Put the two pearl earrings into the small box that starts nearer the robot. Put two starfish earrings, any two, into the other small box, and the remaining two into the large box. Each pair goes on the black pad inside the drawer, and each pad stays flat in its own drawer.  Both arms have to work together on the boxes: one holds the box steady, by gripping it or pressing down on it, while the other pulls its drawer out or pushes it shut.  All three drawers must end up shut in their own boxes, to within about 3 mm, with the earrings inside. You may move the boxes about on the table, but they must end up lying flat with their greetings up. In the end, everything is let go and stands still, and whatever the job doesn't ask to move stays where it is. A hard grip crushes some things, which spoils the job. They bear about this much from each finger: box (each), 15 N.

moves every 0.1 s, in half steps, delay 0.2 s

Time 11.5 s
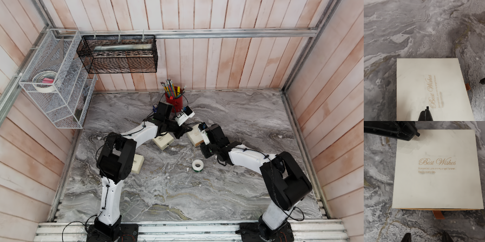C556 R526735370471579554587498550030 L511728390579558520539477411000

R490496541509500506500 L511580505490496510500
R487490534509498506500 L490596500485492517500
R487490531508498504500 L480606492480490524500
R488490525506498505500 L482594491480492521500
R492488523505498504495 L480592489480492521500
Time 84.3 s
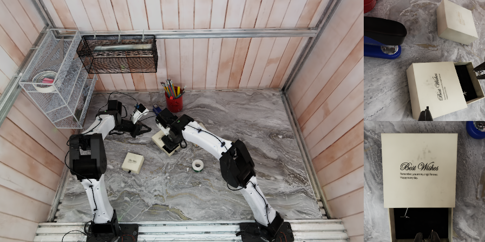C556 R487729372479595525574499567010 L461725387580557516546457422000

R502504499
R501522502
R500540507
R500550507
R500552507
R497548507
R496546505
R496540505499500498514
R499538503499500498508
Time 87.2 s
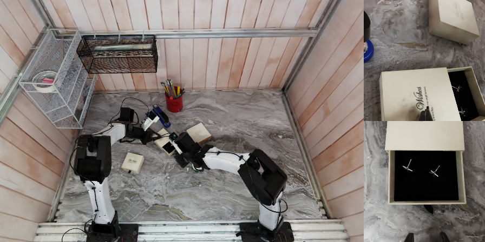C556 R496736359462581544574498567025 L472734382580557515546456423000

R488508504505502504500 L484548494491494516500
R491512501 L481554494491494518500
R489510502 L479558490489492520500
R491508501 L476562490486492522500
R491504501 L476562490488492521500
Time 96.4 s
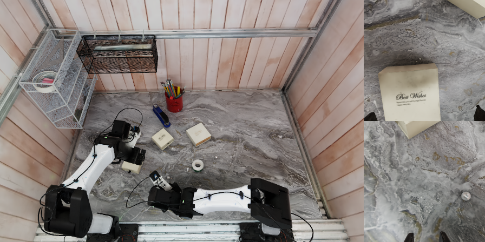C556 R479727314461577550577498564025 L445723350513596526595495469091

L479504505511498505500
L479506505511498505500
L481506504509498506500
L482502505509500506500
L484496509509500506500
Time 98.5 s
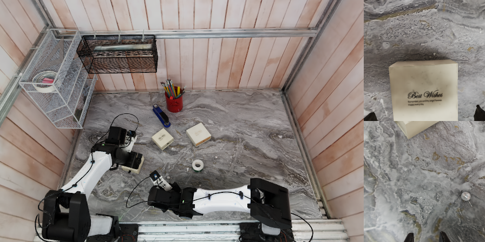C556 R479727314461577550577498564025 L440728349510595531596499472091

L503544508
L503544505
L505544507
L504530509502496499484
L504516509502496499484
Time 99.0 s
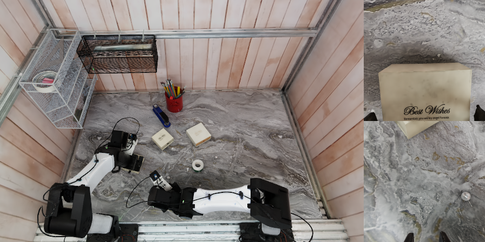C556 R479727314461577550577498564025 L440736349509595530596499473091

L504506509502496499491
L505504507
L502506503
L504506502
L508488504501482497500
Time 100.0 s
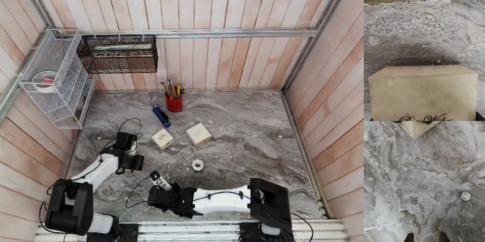C556 R479727314461577550577498564025 L443738349505595532599499486078

L508490504500438500500
L508488504501436502500
L506486505501436502500
L505486504499436503500
L504488502499436503500
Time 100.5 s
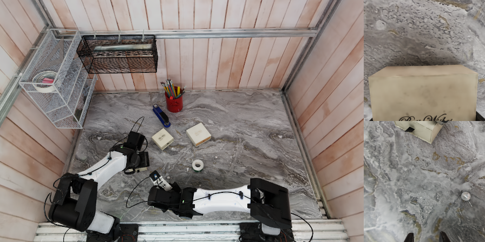C556 R479727314461577550577498564025 L447738349494595531598499520078

L504488499501436504500
L502492496501440504500
L501496494499444506500
L494502495499456506500
L491508494499468506500
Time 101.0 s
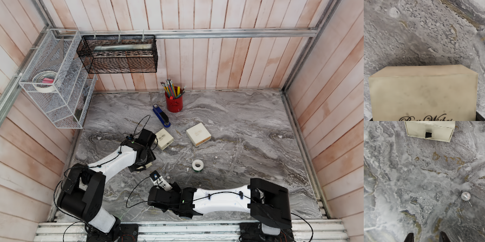C556 R479727314461577550577498564025 L451738351484595528585499552078

L493506493499480506500
L495506493498488504500
L497506492495494503514
L499504491494496502514
L500502493494498502509
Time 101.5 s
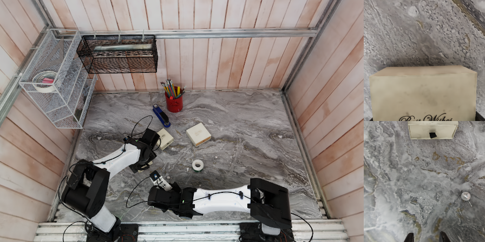C556 R479727314461577550577498564025 L451738351478594527576499565080

L500498493
L500498493
L499498496
L501480497
L499462498
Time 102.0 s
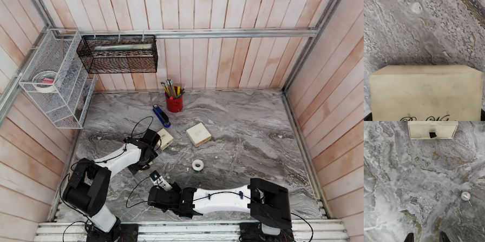C556 R479727314461577550577498564025 L451739350477594525575500566091

L499450498
L498442494
L497436492
L497434492
L497452492504516492500
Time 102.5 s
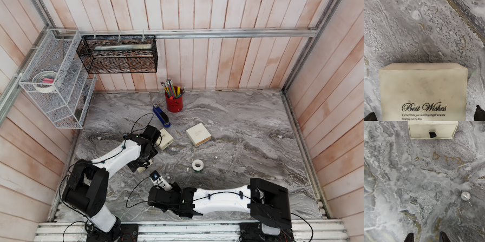C556 R479727314461577550577498564025 L451733351476594524575502566091

L494472492507530485500
L493488490507542483500
L495498496510550479500
R494498509 L501502504511554478460
R486498519 L507500510515558475460
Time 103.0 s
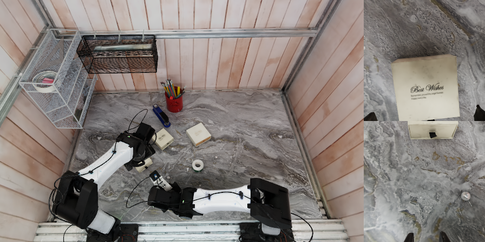C556 R479727314461577550577498564025 L450726349485595528581496558091

R481496528 L511498512518560473460
R471488532 L514496513519560472460
R466478531 L515494514519562472460
R464476529 L516492513521562474476
R466478528 L516492513522562472494
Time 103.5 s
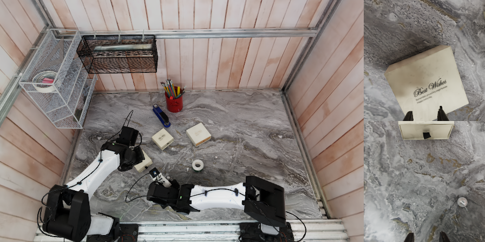C556 R478729319463579550578496563025 L448728348508595531592481533015

R466480528 L517492507522562472500
R467482530 L517490507524562471500
R467482530 L517488507524564471500
R469482529 L518492505524564471500
R469480529 L517496503521564471500
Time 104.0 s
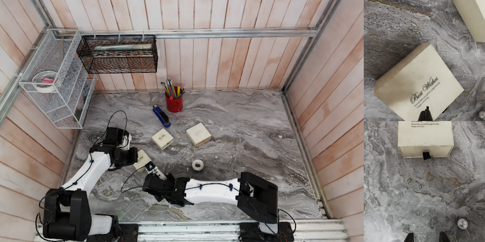C556 R473728324463578550578497563025 L447728349532590531594465504000

R467482530 L517492503523564470500
R467484530 L517486503524562469500
R471490528 L515480504526562467500
R473494524 L516480501526562467500
R475496520 L514480500526560467500
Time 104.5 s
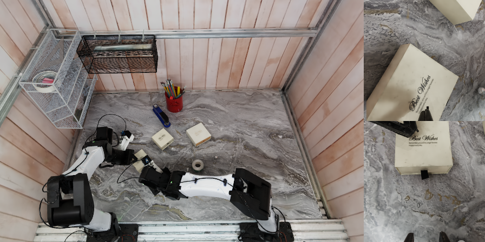C556 R469728330463578550578497563025 L447730350555581521583451473000

R475496517 L514482495523560467500
R474496515 L513480491523558467500
R474498515503498505500 L512480489522556465500
R473496517503498508500 L511480485521554466500
R473494517503498508500 L510480483518550466500
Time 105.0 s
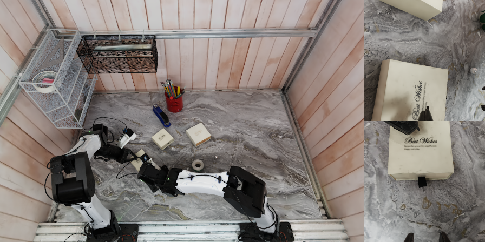C556 R468731333464580549577496563025 L447731352571570506561443445000

R473488517504500509500 L510480483516540470500
R470486516504500509500 L509478482510524476500
R470486516504498509500 L509478484506512481500
R471486515504498509500 L508478490506504484500
R476484514504500509500 L507482495505502487500
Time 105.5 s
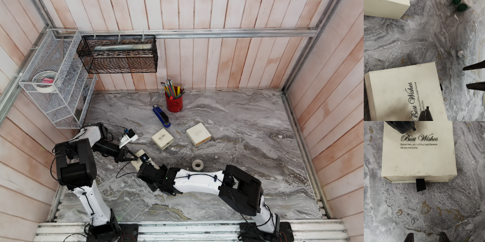C556 R467735335465580549577495563025 L447731351578561490537441428000

R476482511504500509500 L506484498504500488500
R477478509502500511500 L504488499502498492500
R477478509502500511500 L504492499500498493500
R477478509502500511500 L503496501
R477478509504500509500
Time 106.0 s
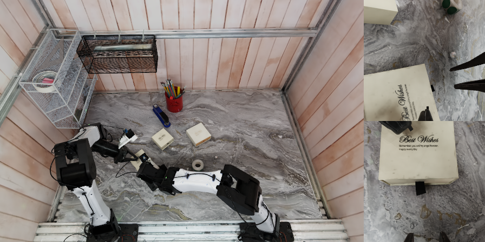C556 R467736336465580549577495563025 L448729351581557490533441426000

R480480506504500509500
R488488504502500506500
R496498501
hold
hold
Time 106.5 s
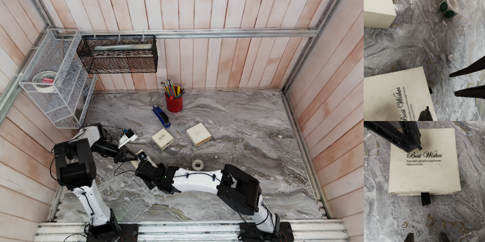C556 R464733337462578550577498563025 L448728351582556490532440426000

hold
R493508507 L495516511499496503500
R485516517500496500500 L490528521499490503500
R478522525 L489542522499490503500
R479524529 L488548518502494503500
R479522526 L479558505501502516500
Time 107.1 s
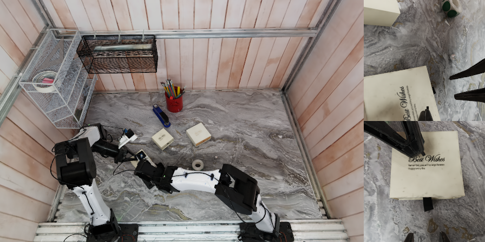C556 R462734338461578549577498564025 L448730351582556491533439428000

R477518523500494500500 L469570494499508530500
R483516517 L472558490499508530500
R486512512 L473554492499508527500
R493512507 L473554492501510526500
R492512506 L473554492501510526500
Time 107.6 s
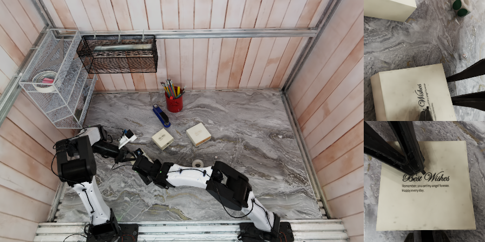C556 R458739343461578549576498565025 L447734353582556492535439429000

R495508503502498499483 L473554492501510526500
R498504504502500499483 L473554492501510526500
R499500503500500500491 L473554492501510526500
L473554492501510526500
L473554492501510526500
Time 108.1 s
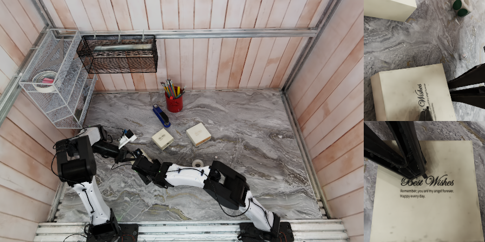C556 R458741344461578548576498565010 L447734353582556492535439429000

L473554492501510526500
R502486496502500503500 L473554492501510526500
R504474492503500505500 L473554492501510526500
R510476486 L473554492501510526500
R516478481 L473554492501510526500
R526480475 L473554492501510526500
R535480466 L473554492501510526500
R539482461 L473554492501510526500
R537482462 L473554492501510526500
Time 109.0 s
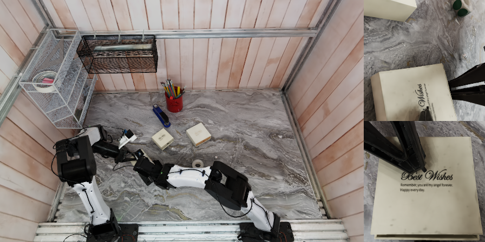C556 R459741343459577549575499566009 L447734353582556492535439429000

R529482472 L473554492501510526500
R527482476 L473554492501510526500
R527482476 L473554492501510526500
R529482475 L473554492501510526500
R526482475 L473554492501510526500
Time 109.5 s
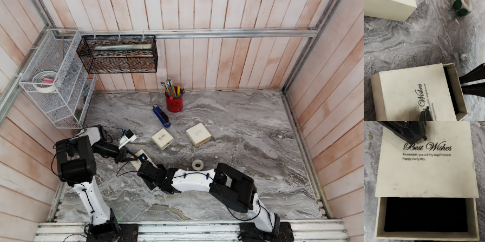C556 R463741338458577548575499566009 L447734353582556492535439429000

R524488481501502497500 L473554492501510526500
R521494485 L473554492501510526500
R520496486 L473554492501510526500
R520496486 L473554492501510526500
R518496487 L473554492501510526500
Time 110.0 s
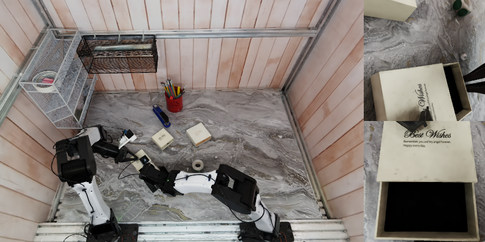C556 R464741336459577549575499566009 L447734353582556492535439429000

R518496487 L473554492501510526500
R518496487 L473554492501510526500
R518494487 L473554492501510526500
R518496487 L473554492501510526500
R518496487 L473554492501510526500
R513496491 L473554492501510526500
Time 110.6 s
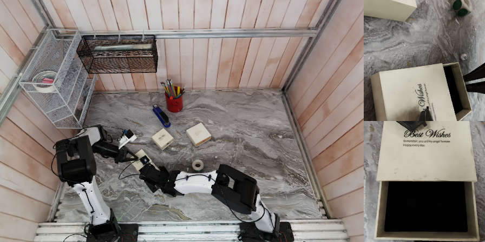C556 R465741336458577549575499566009 L447734353582556492535439429000

R508494497 L473554492501510526500
R506494501 L473554492501510526500
R502496503 L473554492501510526500
R499496503 L473554492501510526500
L473554492501510526500
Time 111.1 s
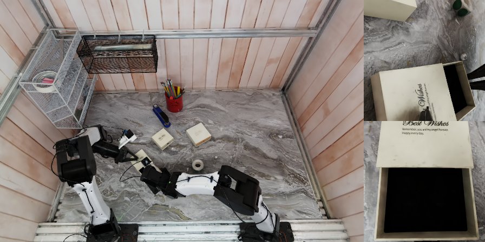C556 R467741334460578549575498566009 L447734353582556492535439429000

L473554492501510526500
L473554492501510526500
L473554492501510526500
R499498503500502500522 L486526497503504515500
R498498501500502500522 L499498503506500501500
R497498502500500500513 L499498503
R498470497 L501486502504500502500
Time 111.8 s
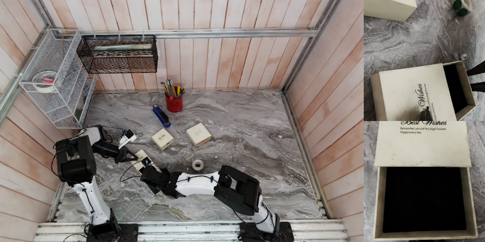C556 R467741334461578549576497565024 L447734353582556492535439429000

R500444493 L502470503504500499500
R503420491 L501458502
R505406489 L502446503
R510430490491500494500 L494446509506500501500
R520462491480500482500 L486450515506500501500
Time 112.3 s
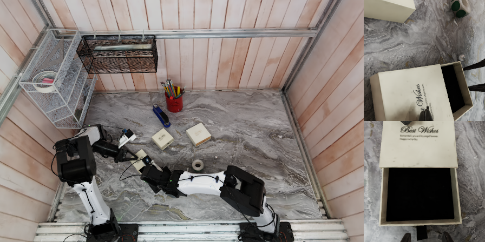C556 R469734334461578549576497565031 L447732353583556492535438430000

R526492492468500471500 L478464520
R535514488461498464500 L472476522
R545536488454498459500 L472490522
R552556484450498452500 L472500519
R555566477448496449500 L481502508
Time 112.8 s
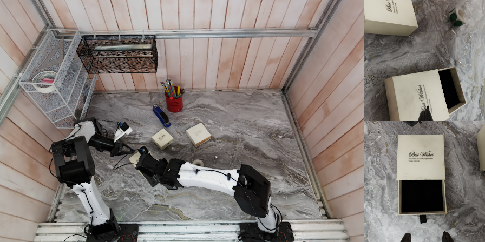C556 R469719334465584542576499565031 L443725358583556495536441428000

R552562474446496450500 L492500498
R557568473454496459500 L499500491
R559572473462496466500 L500500493
R555570474472494473500 L498502494
R538570478479494480500 L498502494
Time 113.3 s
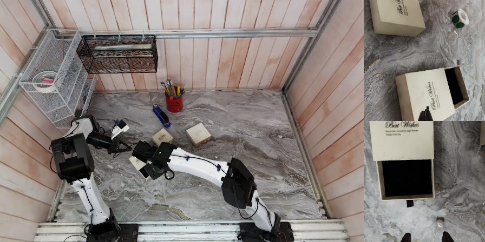C556 R475723335484596522577498564031 L440725361583555495536439429000

R529572482483494485500 L499502496
R521566485486496490500 L498502497
R513558491488496494500
R508550494492496496500
R507544495493496497500
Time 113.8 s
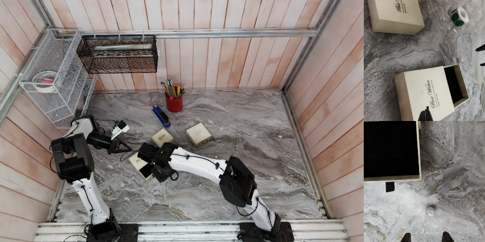C556 R482730333493599514576497565031 L440725360583556494535440429000

R508544494493496497500
R509540496493498497500
R505532497493498497500
R503524498494498499500
R502520496494496499500
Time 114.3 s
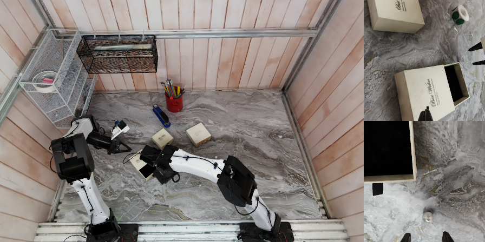C556 R483734333493599514576496565031 L440726360582556493535440428000

R504522495493496497500
R505520494493496497500
R505520494493498497500
R505520494493498497500
R504516495493498497500
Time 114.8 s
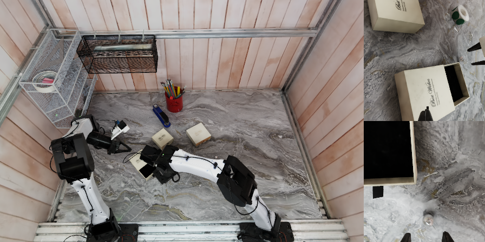C556 R483735333493599514576497565031 L440726360582556494535440428000

R502514496
R502512496
R502512499
R502508499
R502504499
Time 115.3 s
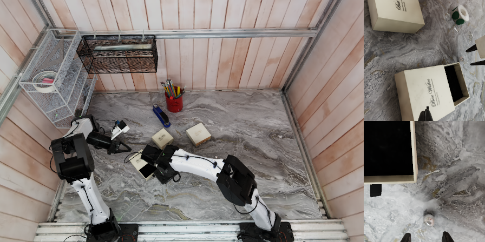C556 R483736332493599511575498566031 L440726360582556494535440428000

hold
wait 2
R501510504492500491500
R500520507483500483500
R500526507481500484500
R507526500483500485500
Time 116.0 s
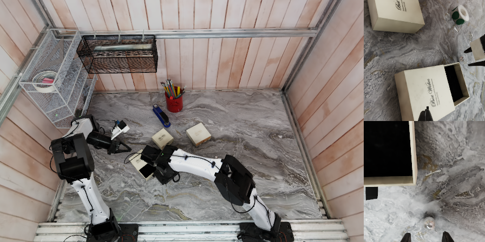C556 R483738333495599509575498566031 L440726360582556494535440428000

R515514490488500489500
R506506491494500495500
R501504494
R501504497
R501504497499500498495
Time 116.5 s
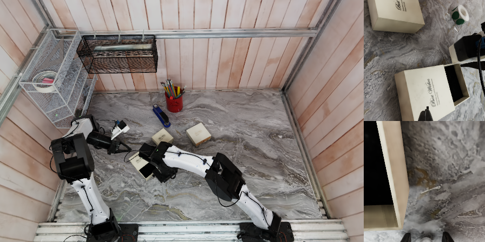C556 R483743334502600501575498566031 L440726360582556494535440428000

R501504497499498498495
R501504497499498498495
R501504497499500498495
R501502497499500498495
R501502497499500498495
